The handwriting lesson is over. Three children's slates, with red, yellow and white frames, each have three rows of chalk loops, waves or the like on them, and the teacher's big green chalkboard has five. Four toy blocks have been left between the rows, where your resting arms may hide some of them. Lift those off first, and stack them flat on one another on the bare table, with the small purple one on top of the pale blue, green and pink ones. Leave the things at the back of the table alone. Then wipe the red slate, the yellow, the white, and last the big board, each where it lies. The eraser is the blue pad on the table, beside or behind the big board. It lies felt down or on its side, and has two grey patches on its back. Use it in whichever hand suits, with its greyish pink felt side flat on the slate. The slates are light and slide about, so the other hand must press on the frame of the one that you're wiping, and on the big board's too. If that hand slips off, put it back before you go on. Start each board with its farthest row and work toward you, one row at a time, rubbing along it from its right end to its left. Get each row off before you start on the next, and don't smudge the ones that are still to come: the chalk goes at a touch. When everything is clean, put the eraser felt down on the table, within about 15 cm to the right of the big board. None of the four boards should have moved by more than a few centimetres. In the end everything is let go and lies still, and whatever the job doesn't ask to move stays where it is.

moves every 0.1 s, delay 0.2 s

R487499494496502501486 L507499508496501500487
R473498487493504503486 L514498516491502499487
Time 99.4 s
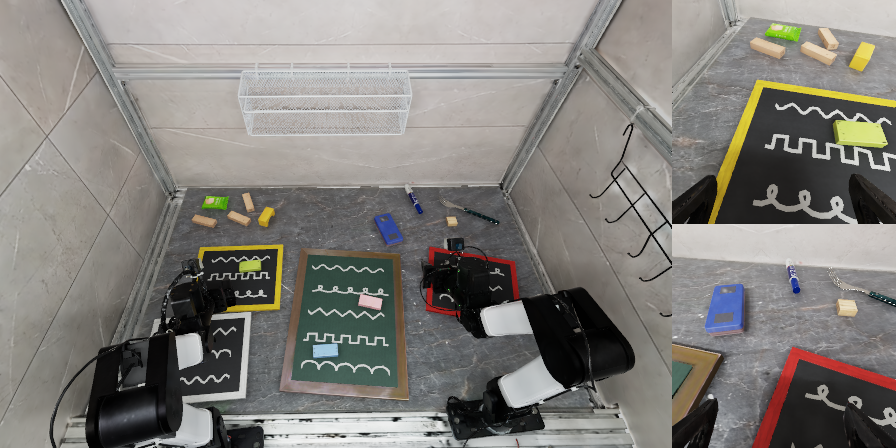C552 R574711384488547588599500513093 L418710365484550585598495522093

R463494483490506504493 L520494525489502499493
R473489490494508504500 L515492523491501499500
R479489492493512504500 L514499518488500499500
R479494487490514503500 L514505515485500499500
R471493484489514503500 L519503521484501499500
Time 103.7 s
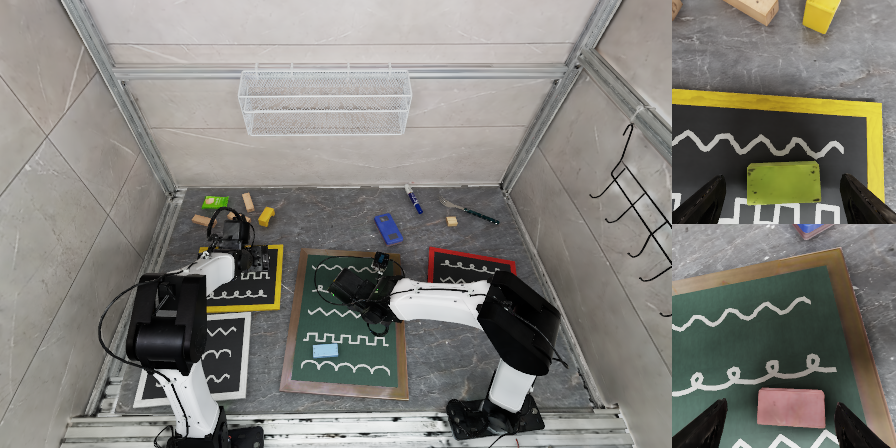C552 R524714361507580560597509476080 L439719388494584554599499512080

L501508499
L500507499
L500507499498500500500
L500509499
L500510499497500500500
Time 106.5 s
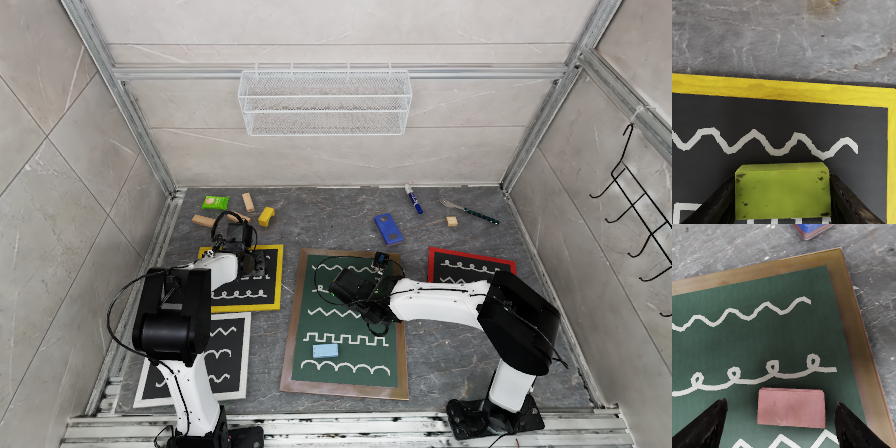C552 R524714361507580560597509476080 L439722388494585552599499512060

L523460515509502500490
L530471516505502500490
L532478516502501500490
L535484517500502500490
L537493516498502500490
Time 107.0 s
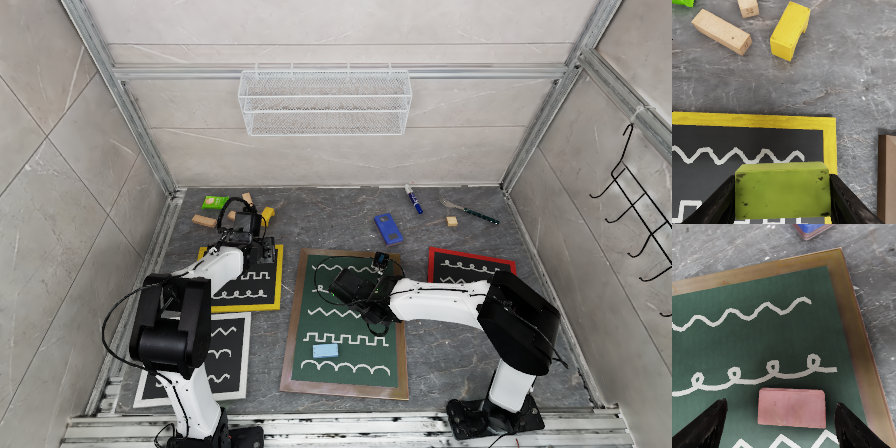C552 R524714361507580560597509476080 L449708393497580560600498508060

L536500513495502501490
L535501512495501501490
L536497513495501501490
L536496513496501501490
L535496512496501501490
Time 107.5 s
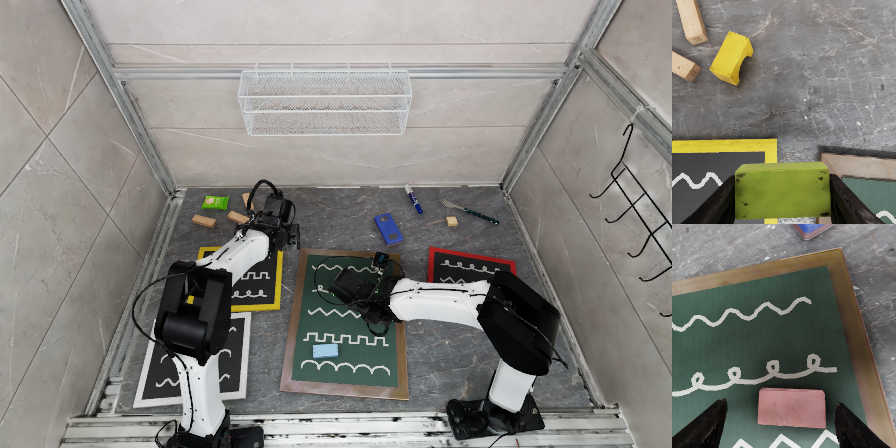C552 R524714361507580560597509476080 L465707400500581558600498503060

L535498511495502501490
L535500511495502501490
L534500511495502501490
R501510499499500498500 L534504510495502502490
R503519498497500495500 L535508509494502502490
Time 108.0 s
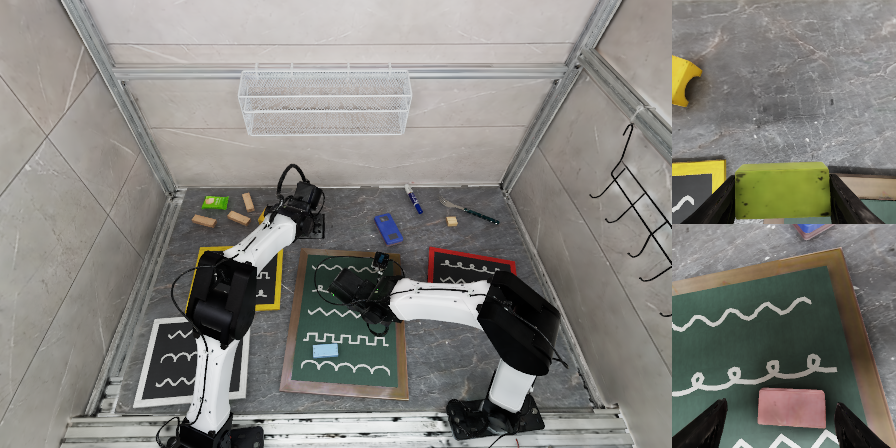C552 R524714361507580560597509476080 L482705408503583556600498499060

R504526497496500493500 L533511508494502502490
R504522497496500494500 L526523506495502502490
R502512498498500496500 L518531503495501502490
R501504499 L512534502496500502490
R500502499 L509525503
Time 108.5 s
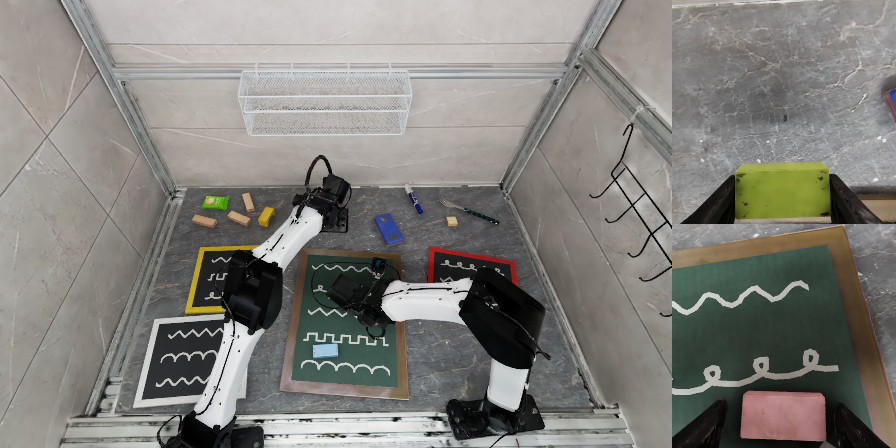C552 R525721360513581557597502476080 L498710413505585552600498494060

R502504499 L506518503
R503505499 L505512504
R503505499 L504509506
R504505499499500498500 L503511506503500500490
R504506498 L502514504
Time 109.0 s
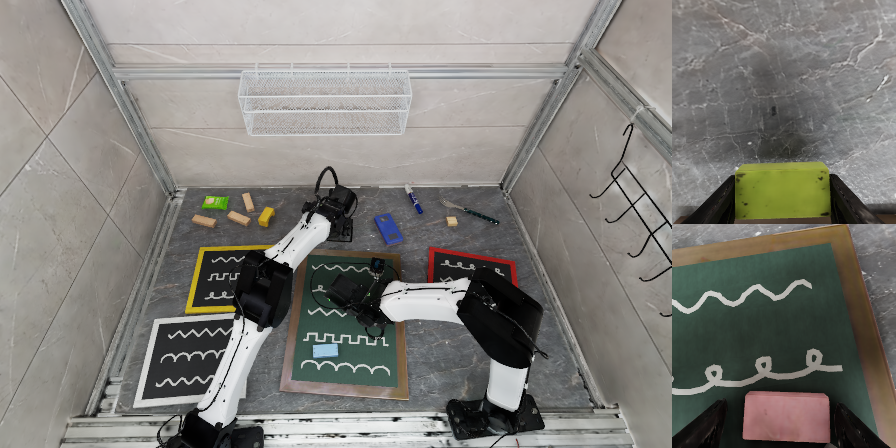C552 R524721360512581557597503476080 L500718413504587549600499494060

R504506498498500497500 L502516502
R504505498 L501517502
R504503498 L502517502
R503502499 L502517501
R503501499 L501514500
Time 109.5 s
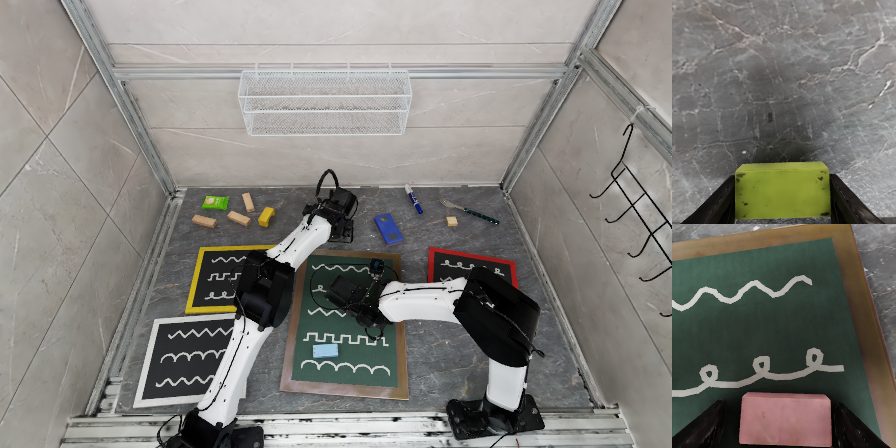C552 R525722360513581557597501476080 L501721414504586550600499494060

R503501499 L501511500
R502501499 L500509501
L500508501
L500508500
L500508500
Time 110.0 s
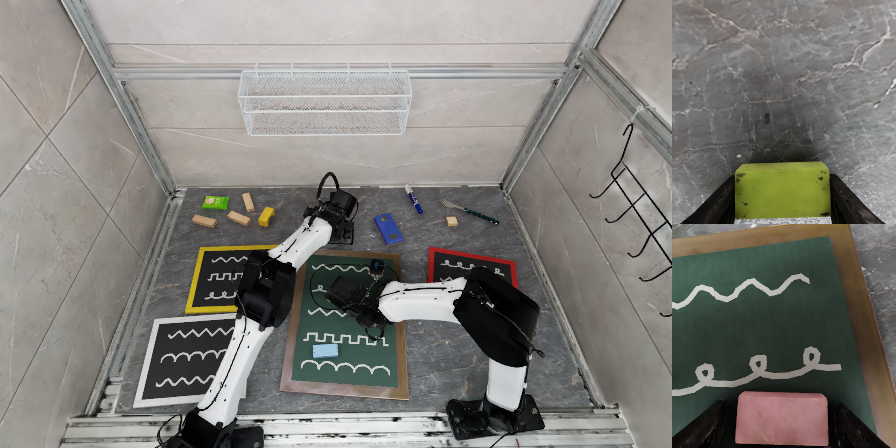C552 R525722360514582556597500476080 L501723414504586550600499494060

L500507499
L500505500
hold
hold
hold
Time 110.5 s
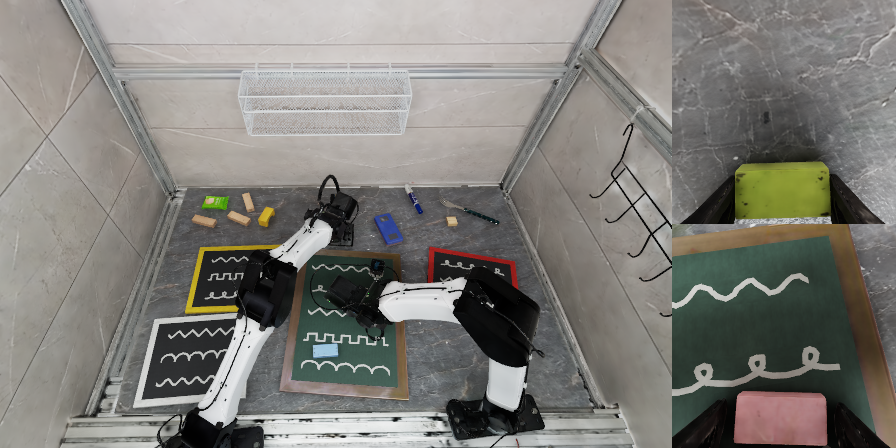C552 R525722360514582556597500476080 L501725414503586550600500494060

hold
hold
L500499500500500500525
L500499500500500500525
L500499500500500500518
hold
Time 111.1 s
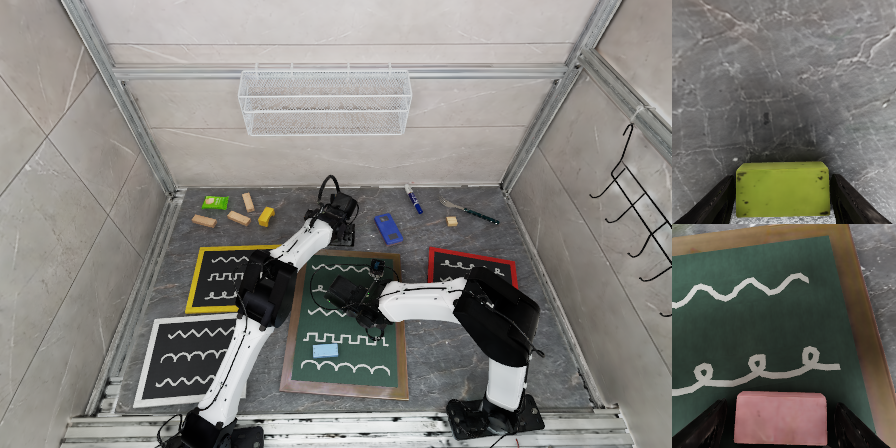C552 R525722360514582556597500476080 L501725415503586550600500494074

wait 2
L501484501503500498500
L501469503505500497500
L502454504508500496500
L503451505508500496500
L501440499509500494500
L499434492509500494500
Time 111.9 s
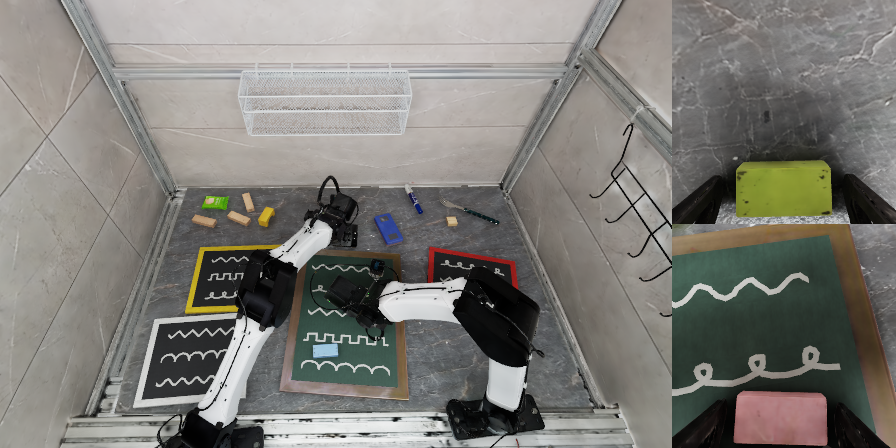C552 R525722359514582556597500476080 L501724414504586551600499494083

L498437489508500494500
L497446481506499493500
L495458472503499493500
L492471461499499494500
L492473460498499494500
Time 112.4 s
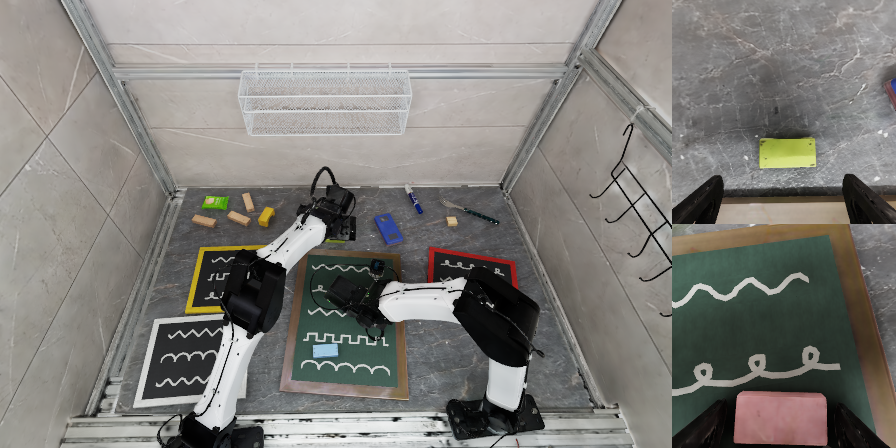C552 R525722359514582556597500476080 L498711409506584554600497495083

L494471460499499493500
L494470460499499492500
L498473473501499492500
R500500500500500500464 L498475473500499492500
R500500500500500500464 L496478469499499493500
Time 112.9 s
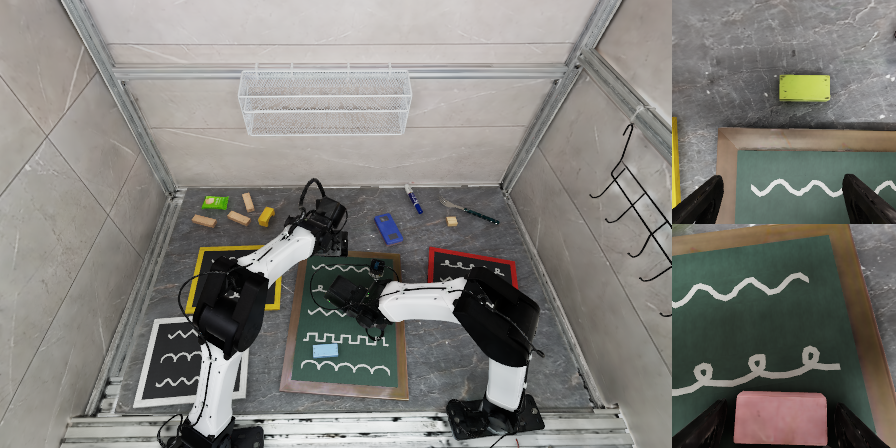C552 R525722359514582556597500476080 L492707391506587548600495497083

R500500500500500500482 L493481458496499494500
R500500500500500500485 L496479469498500494500
R498485502503500504485 L496479468498499494500
R495470503505500509485 L493483464496499494500
R492456505508500513490 L490487454494499495500
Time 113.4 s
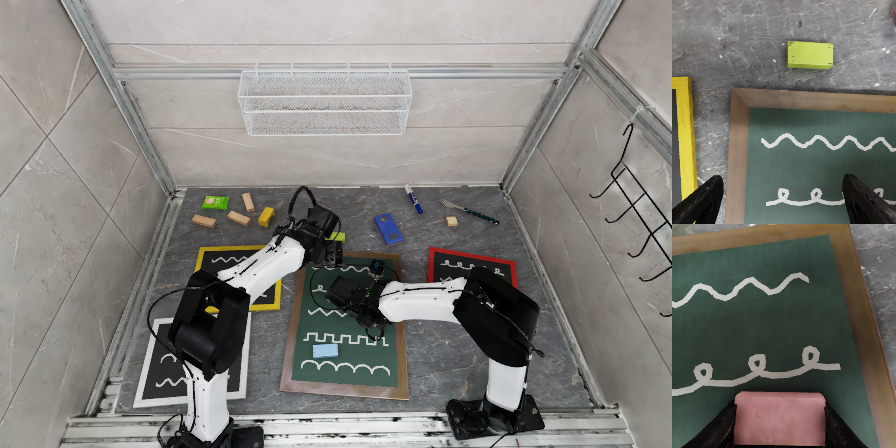C552 R525722359514582556597500476059 L490703381508588547600492499083

R493458505508500512490 L493486463495499495500
R491466515506499509490 L493485462495499495500
R489477525504498504490 L492487459495499495500
R484478535503497503490 L488490450493499496500
R485481529503497503490 L492490461494499496500
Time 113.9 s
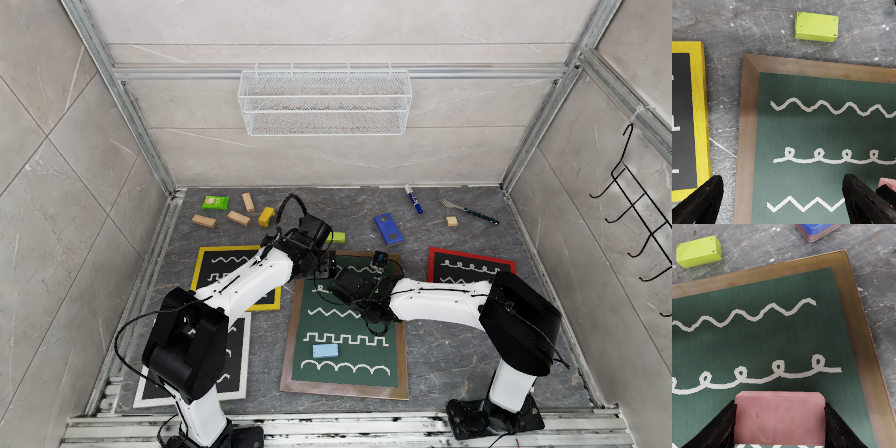C552 R523712362505579561597511477059 L485701368509590542599489501083

R485488529501495500490 L492489462494499496500
R485493531500494498490 L491491459493499496500
R480493539500493497490 L487493449491499496500
R486494530500495498490 L491492459493499496500
R487493529500495497490 L491492460493499496500
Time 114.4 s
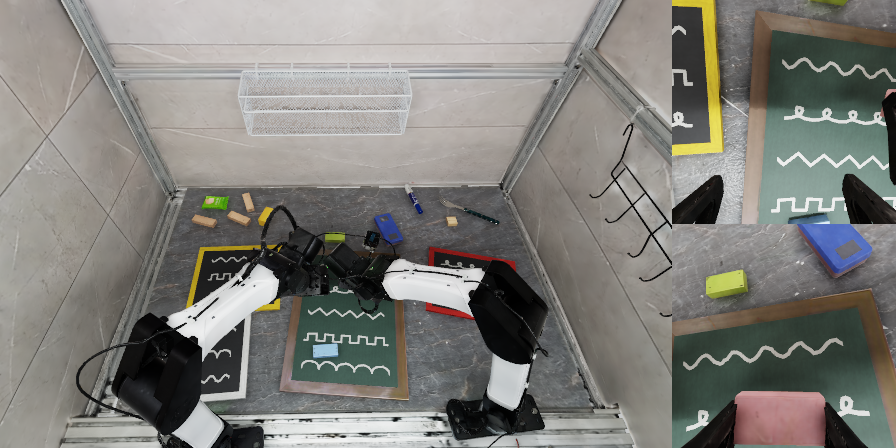C552 R517708376503578562597512480059 L481698354511592537599487503083

R486493531499494497490 L490495457492499497500
R482492540499494497490 L487496448490499497500
R488493530499495498490 L489495458492499497500
R490494529499495497490 L489496458492498497500
R488495529499494496490 L488500455491498498500
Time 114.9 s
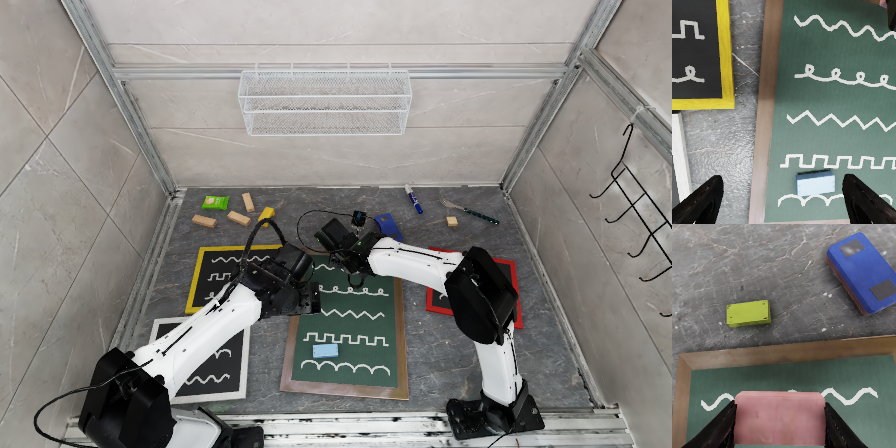C552 R511706391502579562598509484059 L477695341513593533599485505083

R482493538499493496490 L486503447489498498500
R488495528499495497490 L489501458491499498500
R491499528499495497490 L490508461492498498500
R491503527498495497490 L491516463492498498500
R487504531499494498490 L490521461491499498500
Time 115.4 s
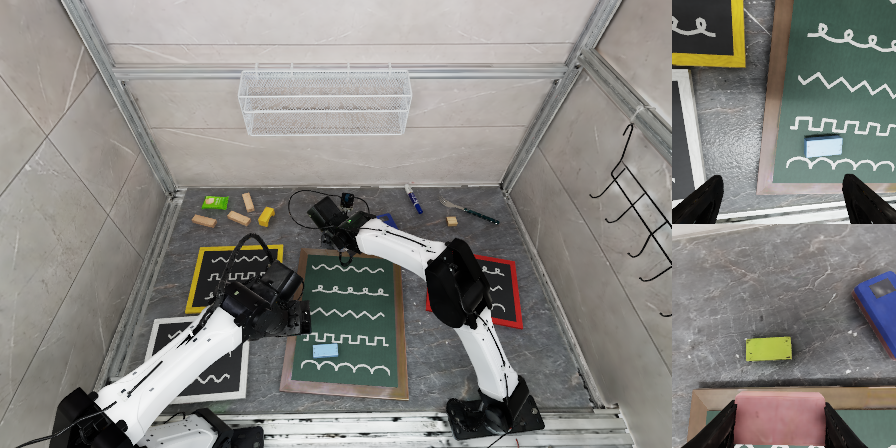C552 R506706402502579561599506489059 L474694330514595529598483507083

R491504524499495498490 L492514470493499497500
R495508515499496498490 L496506481495499497500
R495508510500497499490 L499502487496499498500
R494508510 L500501489496499498500
R494508510 L499502489496500499500
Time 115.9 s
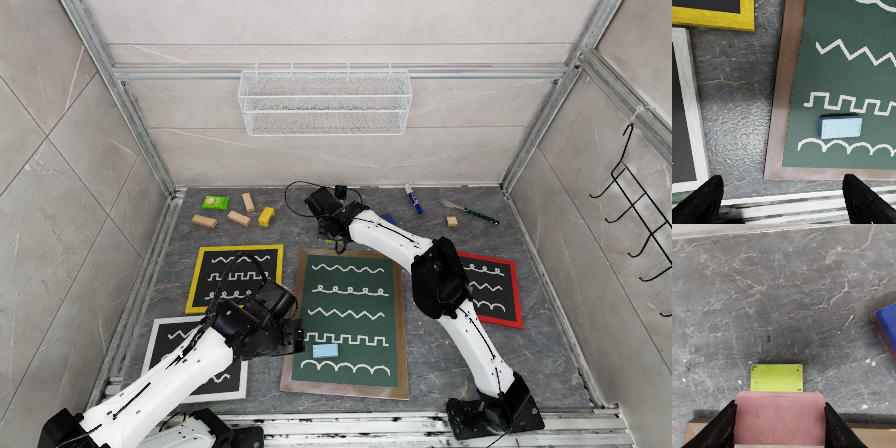C552 R503710411502580559600502493059 L471699321514596525598483509083

R494504511 L499502490496500499500
R495501511502498502490 L498502490496500499500
R495499512503498502490 L498501491497500499500
R494499512503499503490 L498501493
R493499513503499503490 L499501496
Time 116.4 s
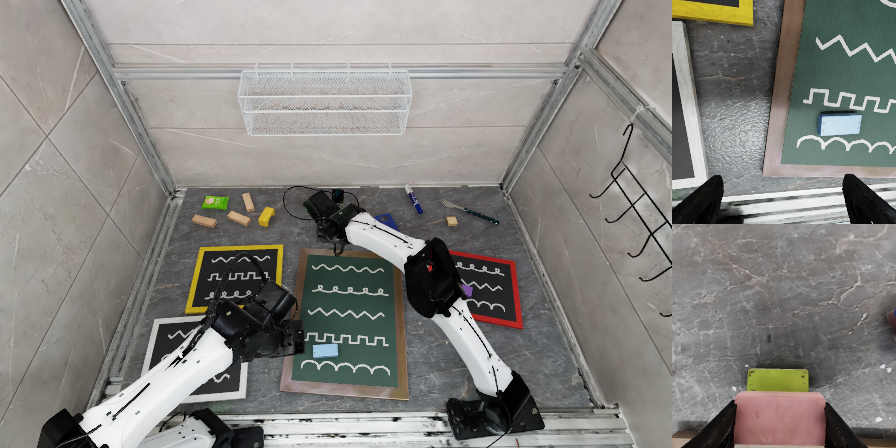C552 R502715413503582558600500495059 L471699320515596523598482510083

R493498511503499503490 L500501498
R494495509503499503490
R495493508503499503490
R495492508503499503490
R495492508503499503490
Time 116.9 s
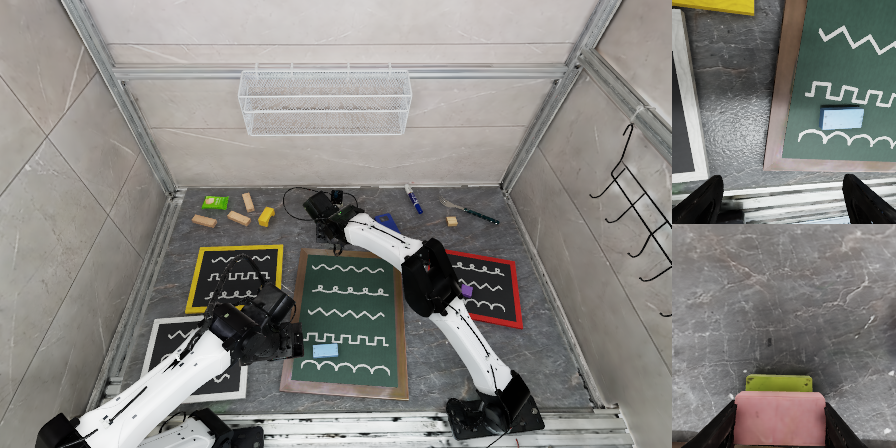C552 R502718414503582558600500495059 L471700319516596522598482510083

R496493507503500503490
R497496505502500502490
R498498502
hold
hold
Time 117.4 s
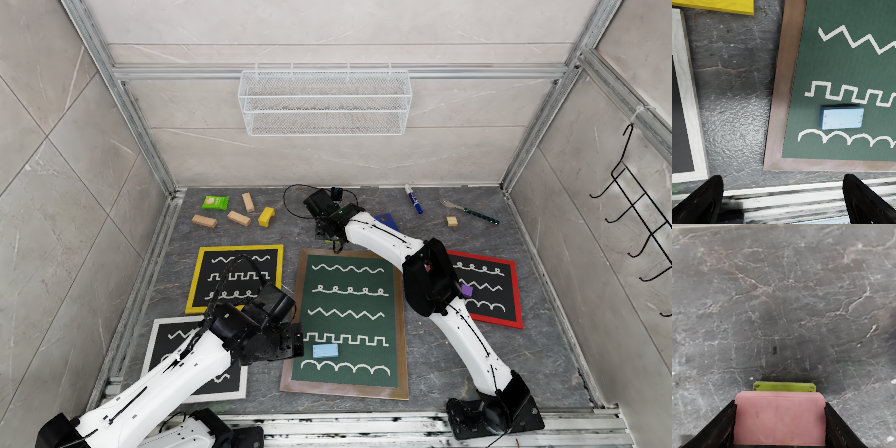C552 R501716416501580560600502496059 L471700318516596522598482510083

hold
hold
R501506499 L513505505505499502500
R501511499499500499490 L527510509510499503500
R502516498498500498490 L536513514515498504500
R503518496497500497490 L538513521519495504500
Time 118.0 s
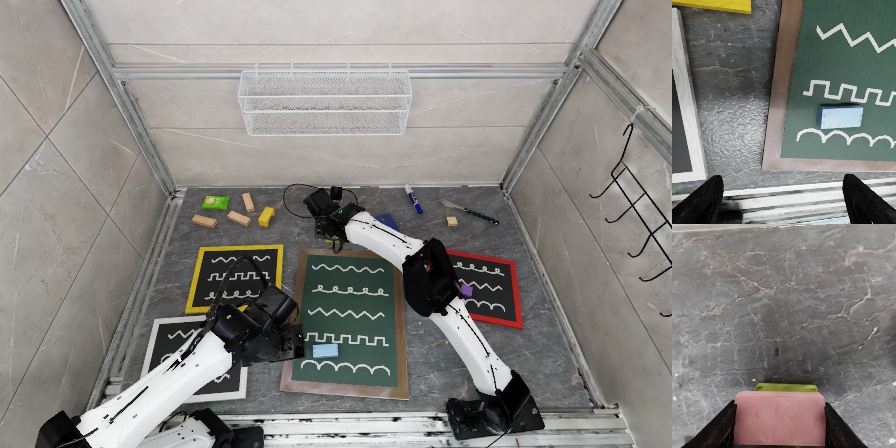C552 R500715417500580561600503496060 L475701317514596523598484507083

R503516496497500497490 L537511526521493503500
R503511497498500498490 L534509528521492501500
R503506497 L525504525518492500500
R502504497 L520503523516493499500
R503505497 L517503520514494500500
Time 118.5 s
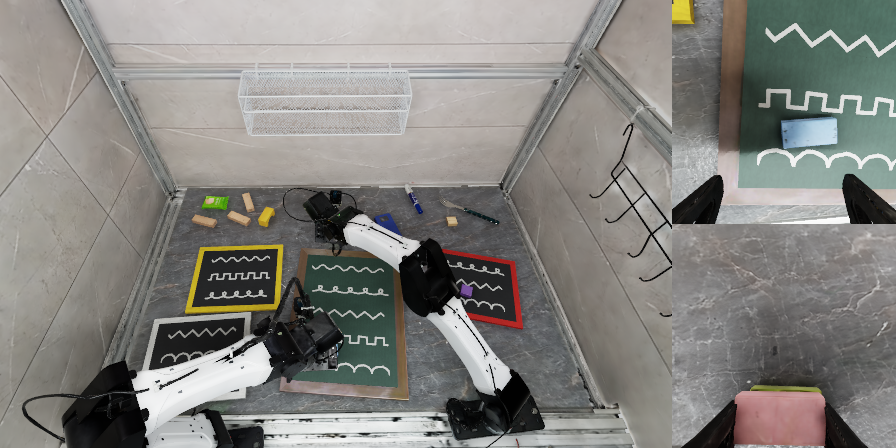C552 R500720416501581559600501496060 L489709320508592538599490504083

R503505497 L515505517512495500500
R503506496498500498490 L512505514510496500500
R504507496498500498490 L510502513509496500500
R504507496498500498490 L508501512508497500500
R504507496498500498490 L508502511507497501500
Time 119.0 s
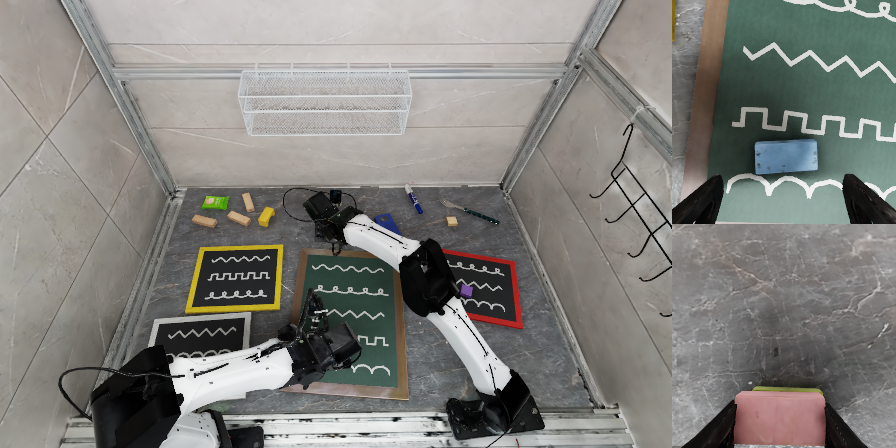C552 R500719416501580559600502496060 L494712323507588547599489506083

R504507496498500498490 L508501511507498500500
R504508496497500498490 L508501510507498501500
R503507496498500498490 L507499510507498500500
R503506496 L505498509506498500500
R503505497 L503496509505498500500
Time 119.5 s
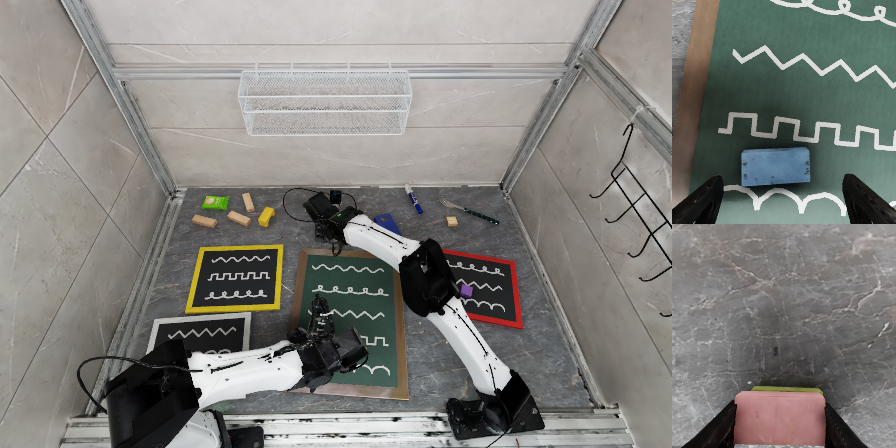C552 R500720416501581559600501496060 L497715324505586551599491506083

R502503498 L502496508505498500500
L501496507504498500500
L502496506503499500500
L501496505
L502497504
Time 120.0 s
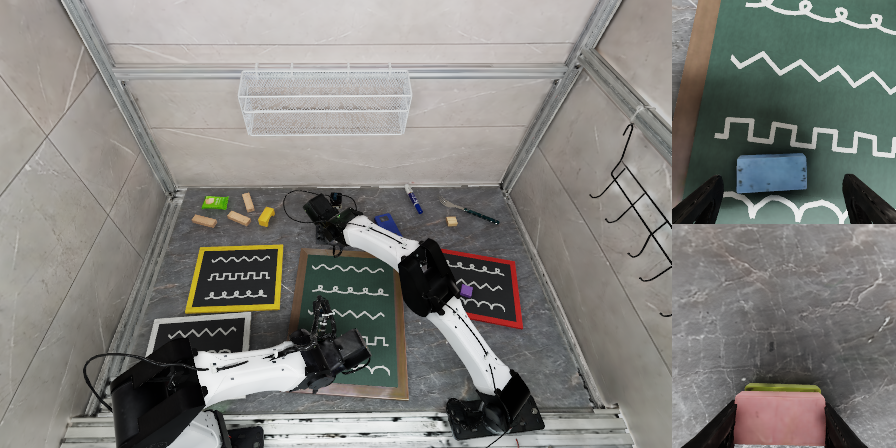C552 R501721415502582558600500496060 L497714326504584553599490507083

L502497503
L502497502
L501498501
hold
hold
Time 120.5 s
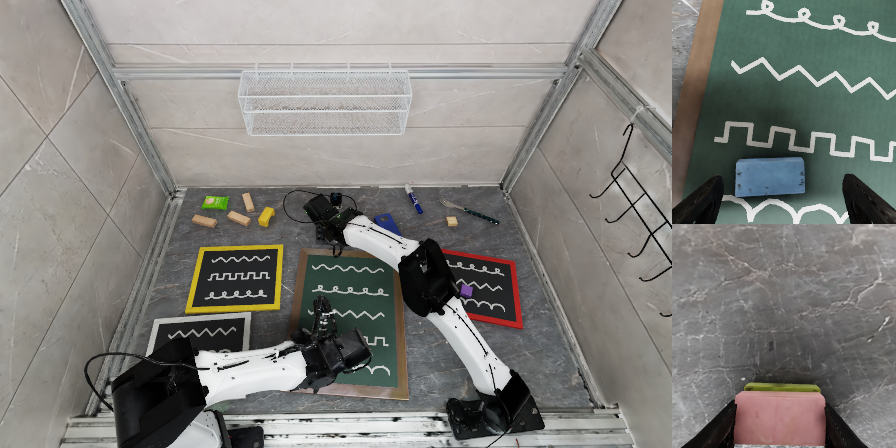C552 R501721415502582558600500496060 L498714326504584554599490507083

hold
R500499500500500500525
R500499500500500500525
R500499500500500500518
hold
hold
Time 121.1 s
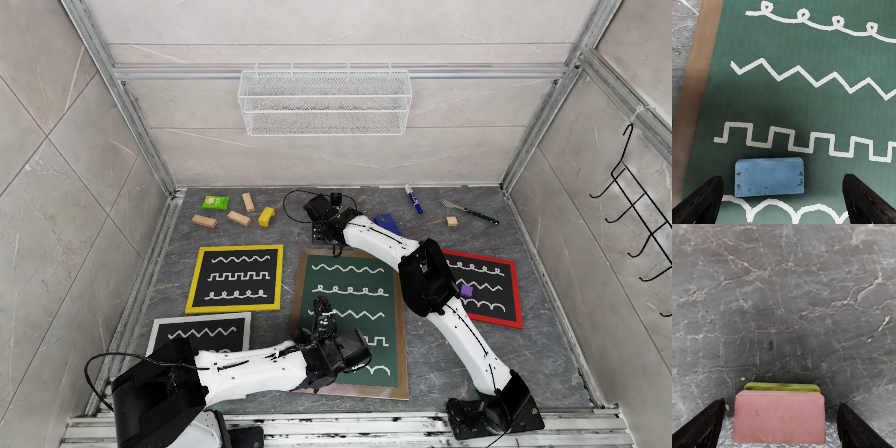C552 R501722415502582558600500496083 L498714326504584554599490507083

hold
R499484501502500502500 L498508499499500503500
R498469503504500504500 L496518498497500505500
R497454504506500506500 L494526497496499508500
R497454504507500506500 L494522497497499507500
R504443501508501508500 L495515497498499504500
R512436497510502509500 L496508499499499502500
R513440498510502509500 L497507499
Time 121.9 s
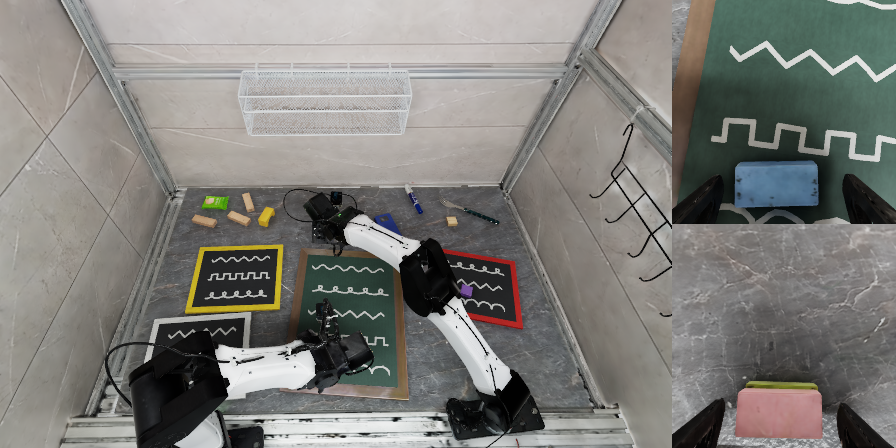C552 R501719415502581558600500496083 L496719326499586552600497507083

R519449498510504508500 L496508498
R525462496509505507500 L495509498499499503500
R535475490506505505500 L495510498498499503500
R524476496507505505500 L494509498498499503500
R523472499508505506500 L495507498
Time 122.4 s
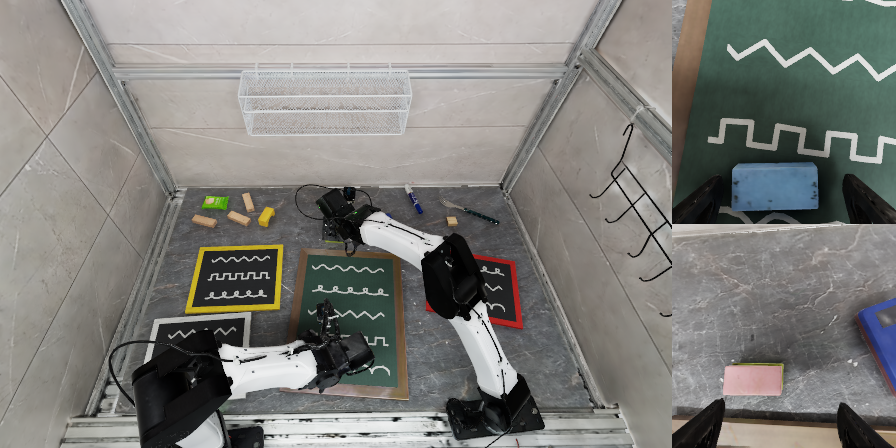C552 R513711408502581559600502494083 L496721326498586551600498507083

R524471498509505507500 L496505498
R534474490508506506500 L496505498
R524472496508505506500 L497505498
R523472499509506506466 L497505498
R525475497509506506466 L497504498
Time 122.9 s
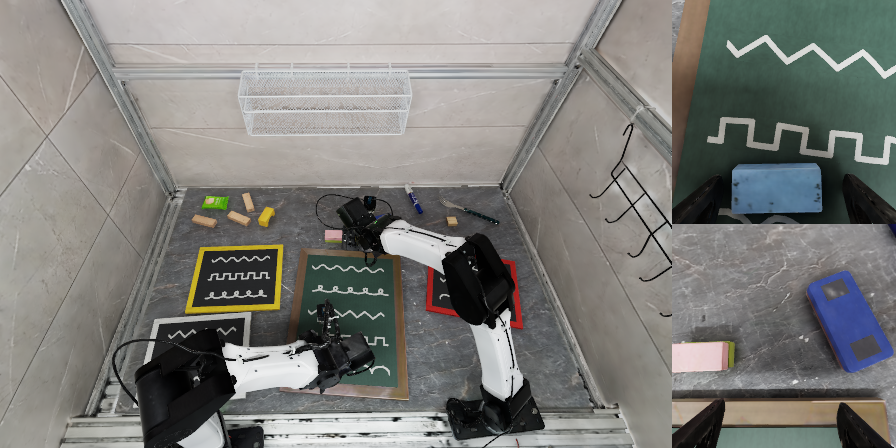C552 R526711402506581559599501489083 L496721326497586551600499507083

R535481489508506504482 L497502498
R526478495508505504500 L498502498
R525476497509506505500 L498502498
R526477497509505505500 L498502498
R535482489508506503500 L497502498
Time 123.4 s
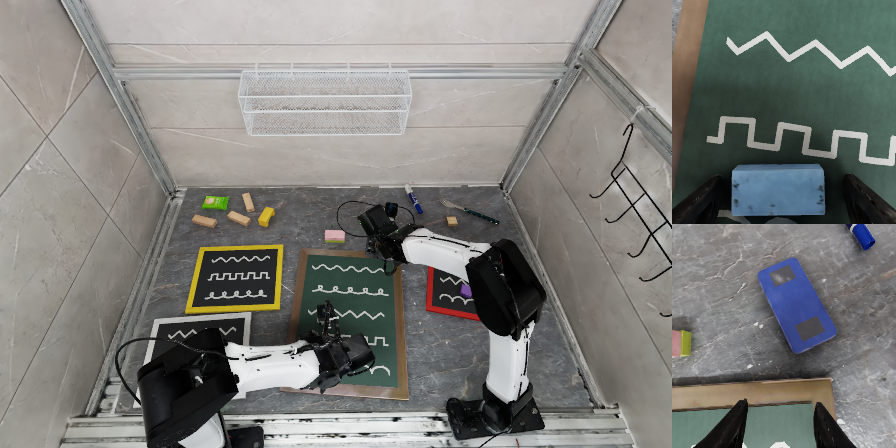C552 R537710397508580560599502484049 L496722326497586551600499508083

R527481495507505503500 L497502499
R525480496508505503500 L497502499
R527481495508504503500 L498501499
R536485489507505502500
R528484495507504502500
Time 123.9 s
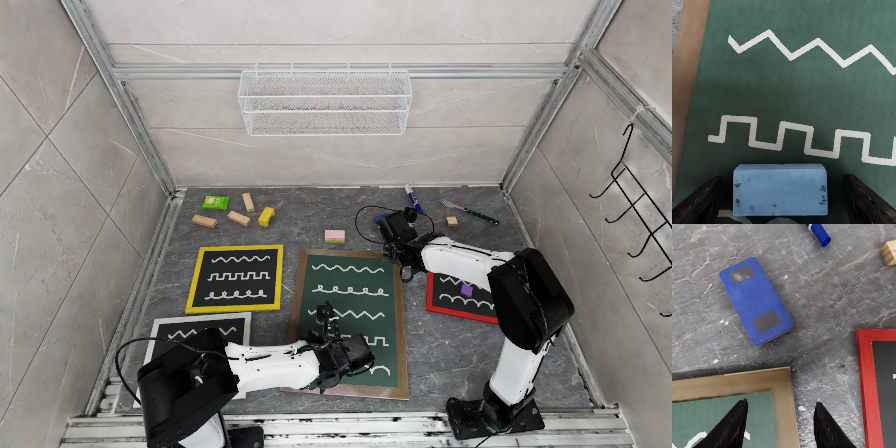C552 R550710391511579560598502479049 L496722325496586550600500508083

R525483496508504503500
R527485494508503502500
R535488488507504502500
R526486494506503502500
R524486495507502502500
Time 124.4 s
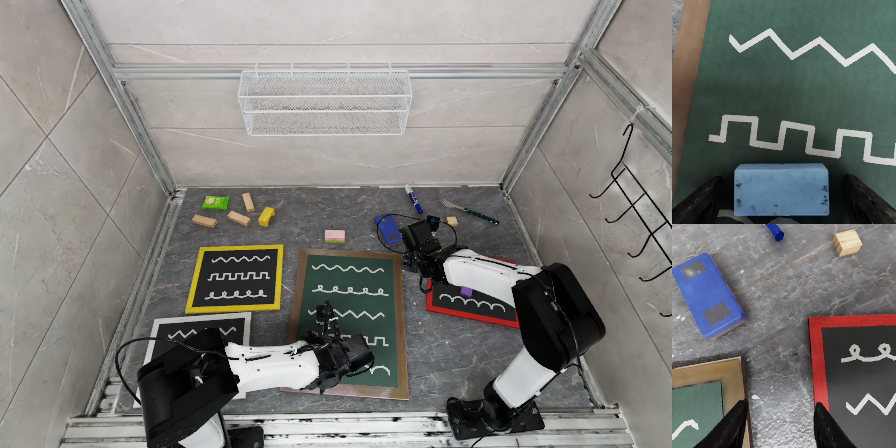C552 R565710384516578560596501472049 L495722325496586550600500508083

R525488493507502502500
R533491486506502502500
R524489492506502503500
R521490495506501503500
R521494495506501503500
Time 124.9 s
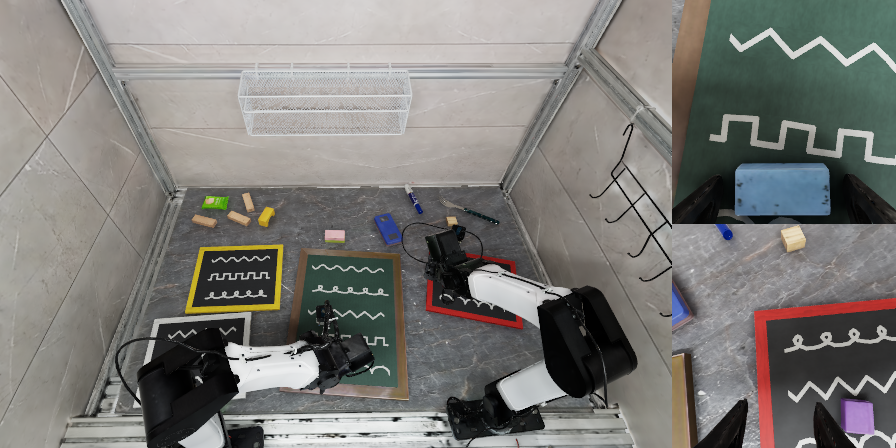C552 R577710379521577560594500467049 L495722325496586550600500508083

R525498491506501502500
R521496494506501502500
R512496499507499502500
R507498503507498503500
R506500502507499503500
